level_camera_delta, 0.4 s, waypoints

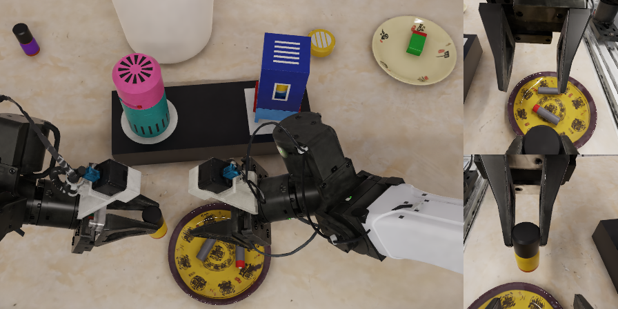R -30 634 206, -89 45 -1, 0 2 100, 55. L -101 630 196, 91 41 0, 3 -7 -100, 25. Camera 745, 2 91 42, 100 -2 0

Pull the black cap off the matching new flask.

R498497502502500501499 L514486509506501499475
